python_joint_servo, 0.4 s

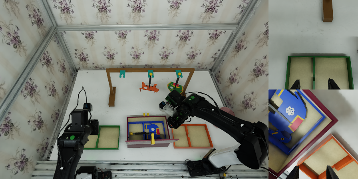R joints 33 83 65 -66 -3 -5, 216 -151 129, 7 11 -99, 62 -78 -4, 39. L joints -5 49 46 -49 0 0, 238 281 181, 63 -6 -78, -10 -100 0, 38. Camera -109 95 891, 61 -6 -79, -10 -99 0
right.servo_j([0.578, 1.449, 1.138, -1.151, -0.061, -0.093])
right.gripper.move(0.039)
left.servo_j([-0.091, 0.850, 0.804, -0.863, 0.000, -0.002])
left.gripper.move(0.038)

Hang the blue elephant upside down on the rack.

right.servo_j([0.721, 1.585, 1.276, -1.140, -0.093, -0.338])
